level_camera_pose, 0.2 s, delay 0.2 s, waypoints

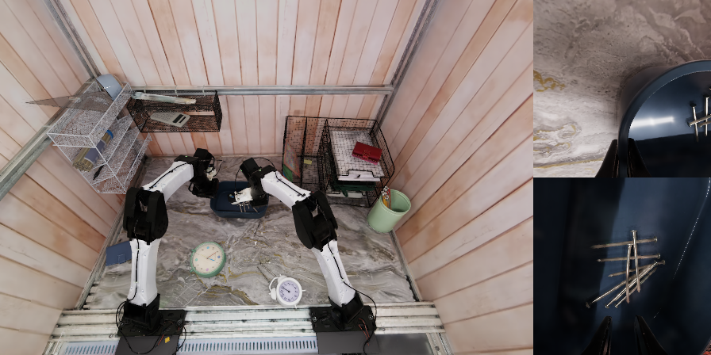R -54 824 548, -17 96 24, -20 -27 94, 20. L -235 827 576, 18 98 12, 98 -18 -5, 5. Camera 882, 0 77 63, 100 1 0
R487706387483596524480473594020 L441707394518598512598482495005

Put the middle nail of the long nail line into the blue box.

R490689375485597521497478597021 L441708393517598510599483497000
